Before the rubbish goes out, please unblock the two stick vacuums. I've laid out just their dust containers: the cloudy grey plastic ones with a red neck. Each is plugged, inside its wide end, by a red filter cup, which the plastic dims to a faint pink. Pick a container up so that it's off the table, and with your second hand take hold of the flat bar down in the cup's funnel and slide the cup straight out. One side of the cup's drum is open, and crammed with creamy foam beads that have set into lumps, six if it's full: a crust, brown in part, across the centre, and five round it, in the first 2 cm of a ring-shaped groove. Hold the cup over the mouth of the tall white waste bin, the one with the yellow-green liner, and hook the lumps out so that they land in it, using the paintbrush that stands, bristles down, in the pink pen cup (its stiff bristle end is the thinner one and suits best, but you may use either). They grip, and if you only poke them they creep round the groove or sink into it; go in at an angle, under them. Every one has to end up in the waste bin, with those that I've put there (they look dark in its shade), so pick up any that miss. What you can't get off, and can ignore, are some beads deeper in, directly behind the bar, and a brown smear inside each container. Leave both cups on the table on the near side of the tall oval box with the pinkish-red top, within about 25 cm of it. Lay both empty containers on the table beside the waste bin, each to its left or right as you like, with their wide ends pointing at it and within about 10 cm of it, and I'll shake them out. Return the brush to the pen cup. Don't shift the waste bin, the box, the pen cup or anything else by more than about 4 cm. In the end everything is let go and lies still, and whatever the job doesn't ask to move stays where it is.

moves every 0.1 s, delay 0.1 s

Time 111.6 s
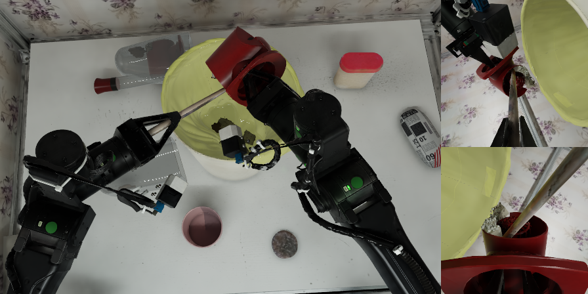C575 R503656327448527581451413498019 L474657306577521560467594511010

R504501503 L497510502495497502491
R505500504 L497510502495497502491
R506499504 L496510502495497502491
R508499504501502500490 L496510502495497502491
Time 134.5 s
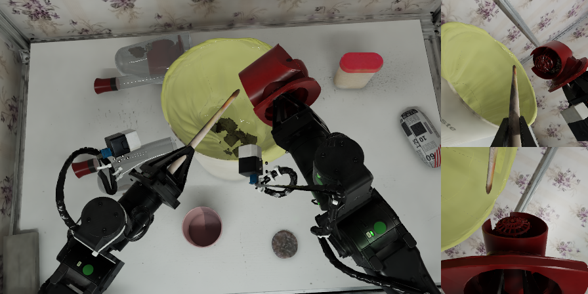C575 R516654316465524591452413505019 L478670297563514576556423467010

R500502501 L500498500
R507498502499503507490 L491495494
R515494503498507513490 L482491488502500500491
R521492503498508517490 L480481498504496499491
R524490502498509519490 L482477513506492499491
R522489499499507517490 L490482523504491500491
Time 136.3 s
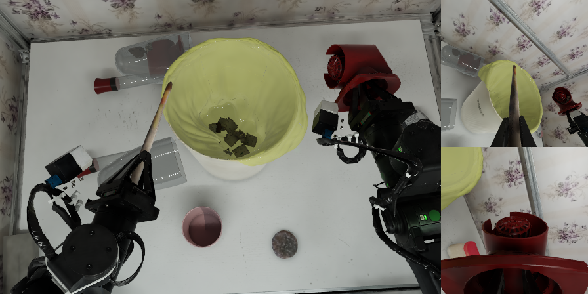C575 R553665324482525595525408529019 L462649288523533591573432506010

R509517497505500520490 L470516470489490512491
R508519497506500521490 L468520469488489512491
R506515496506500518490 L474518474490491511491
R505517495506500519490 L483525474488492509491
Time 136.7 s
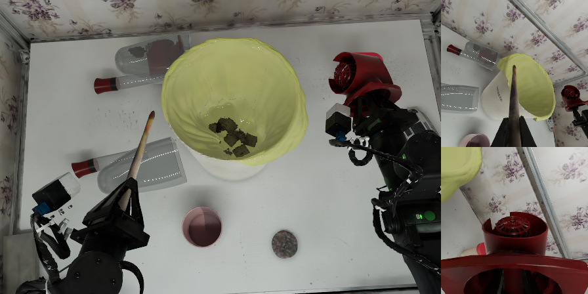C575 R558676325481523595543414529019 L457651278516543589578439515010

R505516495507500521490 L491532473485493509491
R504513495506499517490 L496529478487494507491
R503513495504500517490 L502530481487495506491
R502510497505499517490 L509533482487496506491
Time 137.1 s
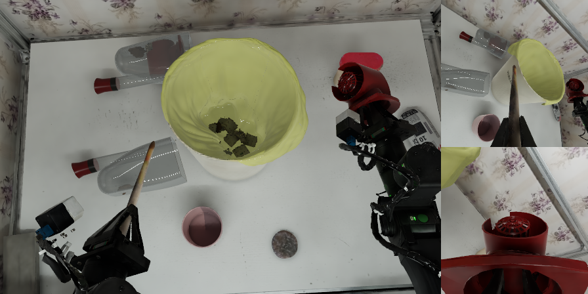C575 R561685324481520596558423528019 L457656269514553584579443522010

R502517497503499517490 L515534480486498505491
R504524499500500518490 L517534477486500504491
R503525500499500518490 L516534475486500504491
R502524501499500518490 L515534471485501503491
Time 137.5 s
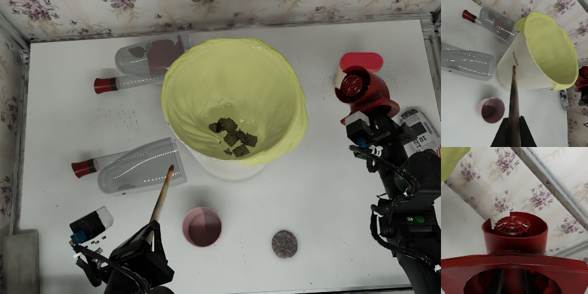C575 R563691324480517596570434526019 L465665263515563576581448527010

R503522502499500518490 L513538469484502505491
R503522503499501518490 L512541468484502506491
R503521503499501518490 L509543468484502507491
R503522505498501519490 L508546472487502506491
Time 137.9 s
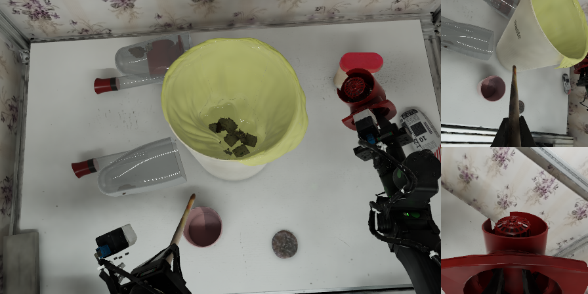C575 R565698325480518596581448527019 L471673254520572567582450529010

R504523507497501520490 L506549476489502506491
R503520506498501517490 L505543482492501505491
R503522507497501518490 L505541492492500504491
R503522509497501519490 L505541500492500505491
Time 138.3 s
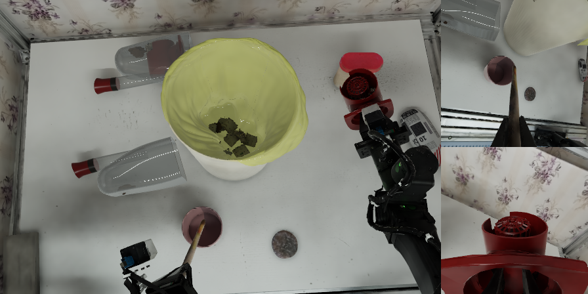C575 R567706329480520596590465526019 L475686247519579559585457530010

R503519508498501517490 L503537502493500506491
R504522511498502517490 L504538508493499507491
R504520514499502518490 L506541513493499508491
R503516514501502516490 L504539513493499510491
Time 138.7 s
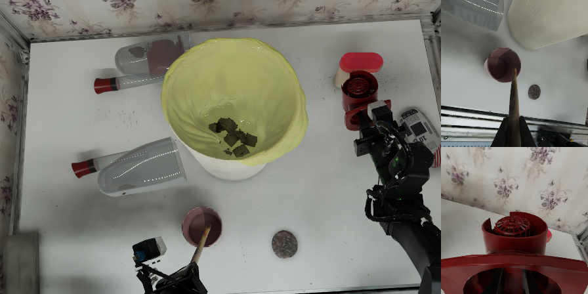C575 R569715332480523595595482524019 L477696248518582554585459534010

R503519512502501512490 L505543513492499511491
R502520510504501509490 L506543513492499510491
R501516508504500506490 L503540511493499510491
R500518505504500504490 L500538510493499510491
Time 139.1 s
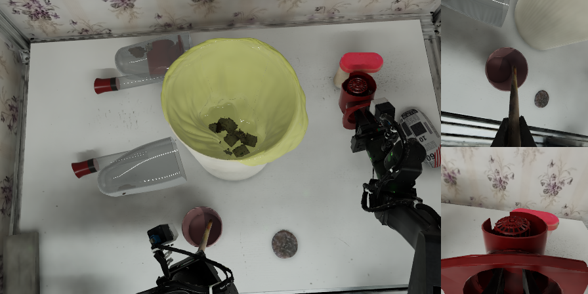C575 R571726335480525595598496521019 L479707253512586549586466539010

R499515502504499502490 L498533508493499509491
R498510501504499501490 L495528507494499509491
R498512499503498500490 L493526505494499509491
R497511499504498499490 L492523503495499509491
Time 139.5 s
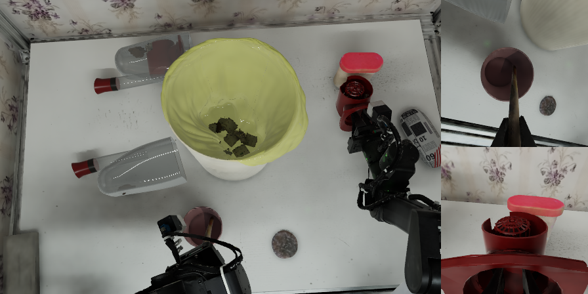C575 R571733337481525595598499520019 L481714257508588546586470542010

R497512498503498499490 L490521502495499509491
R497513497 L489519500496500509491
R496508497 L489516499496500509491
R496507496 L489514498496500508491
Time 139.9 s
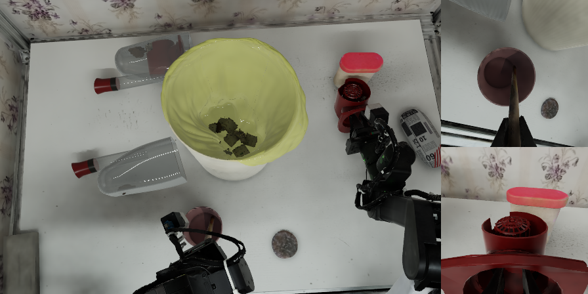C575 R571737337480524595598499521019 L482716258507589545586472543010

R496508496 L489513498496500508491
R497509496501499500490 L489513498497500508491
R496510495 L488512499497500508491
R496509495500498500490 L489511499497500507491
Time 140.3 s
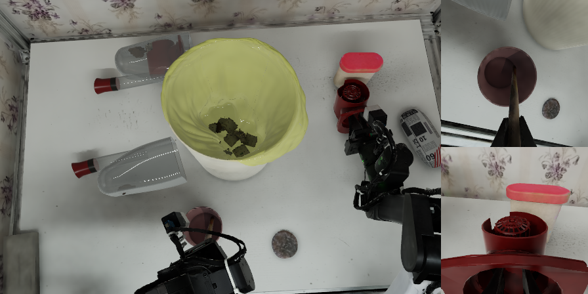C575 R571739337480523595598498521019 L482717258506590544586473543010

R496506495 L491507499498500505491
R496504495 L494504498499500503491
R497502496500499500515 L497502498499500502527
R497503496500499500515 L498501499500500501527
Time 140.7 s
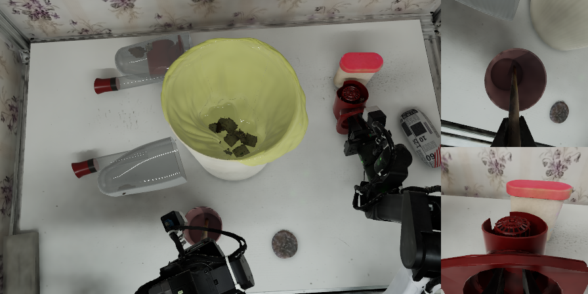C575 R571740337480523595598499521019 L480719258501591542587478544013

R497503495500499500513 L500500499500500501520
R497504495
R497506495
R498506496 L501499500
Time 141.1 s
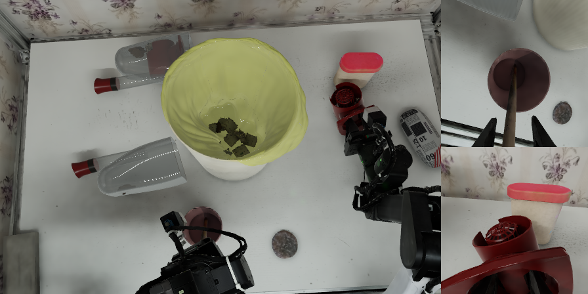C575 R571740337480522595598498521033 L479720257500591542587480544035

R498505498 L502498500
R499504499 L502498501
R499504499 L501498501
R500503499 L501498501
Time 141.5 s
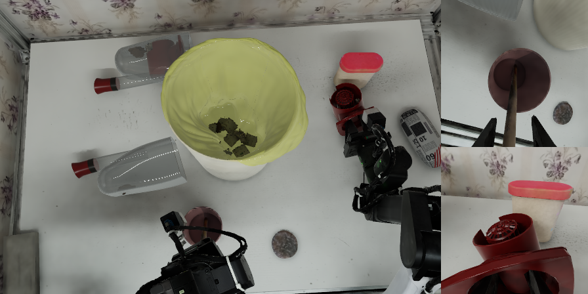C575 R571741336480523595598498521033 L479720257500591542587480544035

L501498501
L501498501
L501498501
L501498501
L501498501
L501498501
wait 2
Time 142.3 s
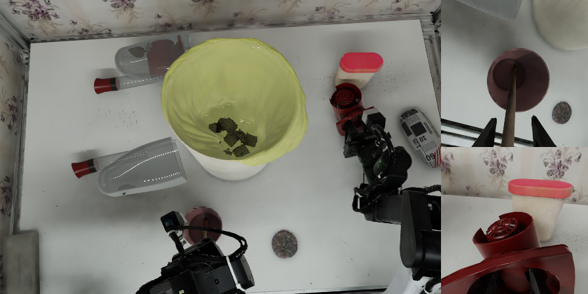C575 R571741336480523595598499521033 L479720257500591542587479544035

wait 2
R501498492 L495488493500499502500
R502495484501499499500 L490476486499498504500
R501493486 L490477487499498503500
R504483484504499499500 L488473486500498503500
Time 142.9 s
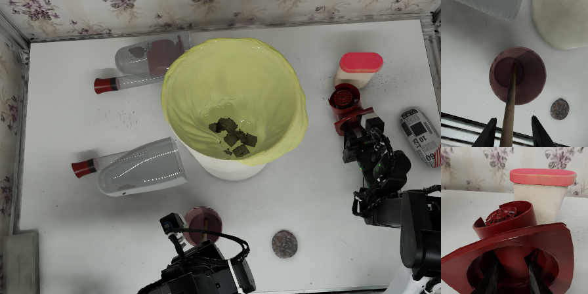C575 R571744332479527594598500522033 L479715256500591541587480544035

R505477481505500499500 L486470485500498503500
R506474479506500498500 L488464484
R505474489507500498500 L487464501504497494505
R503476499507499498500 L481469517506496489505
